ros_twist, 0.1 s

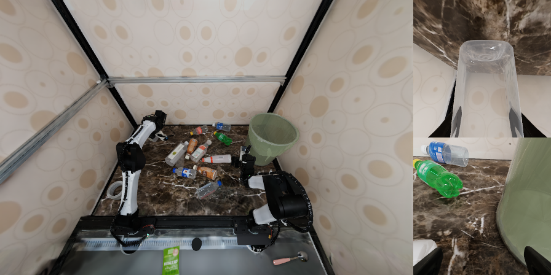R 382 -303 70, 88 -12 -47, -9 -99 9, 95. L 550 347 123, 32 61 -72, -94 33 -14, 55. Camera -59 -59 799, 64 -1 -77, -1 -100 1

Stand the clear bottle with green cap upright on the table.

right_twist: {linear: {x: 0.000, y: 0.000, z: 0.000}, angular: {x: 0.00, y: 0.00, z: 0.00}}
right_gripper: {position: 0.095}
left_twist: {linear: {x: 0.001, y: -0.001, z: -0.026}, angular: {x: 0.08, y: 0.12, z: -0.02}}
left_gripper: {position: 0.014}
